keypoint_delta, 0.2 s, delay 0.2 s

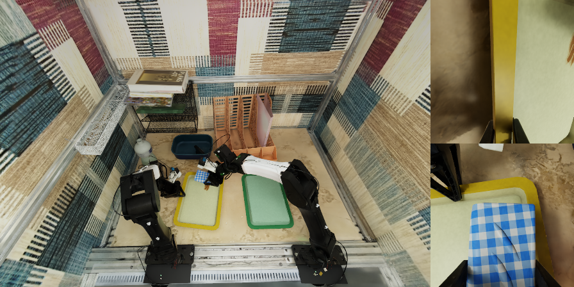R -60 803 483, -68 73 7, 22 11 97, 59. L -196 858 419, 51 86 4, 86 -50 -10, 15. Camera 882, -2 75 67, 100 3 0

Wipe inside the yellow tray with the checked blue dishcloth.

R468547497508500523484492445 L500500500487508501513492498
